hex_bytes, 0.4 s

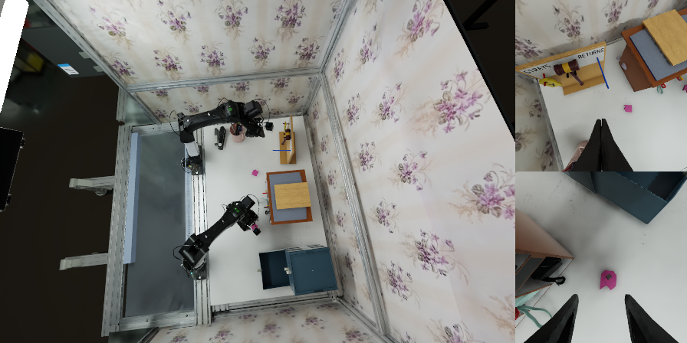R -31 1197 29, 43 85 -30, -70 11 -71, 58. L 22 992 476, 58 79 -19, -30 -1 -95, 0. Camera 1279, 0 96 27, 100 0 0

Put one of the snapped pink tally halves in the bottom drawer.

7A67B78727C77E183C571800800800800800800FFF
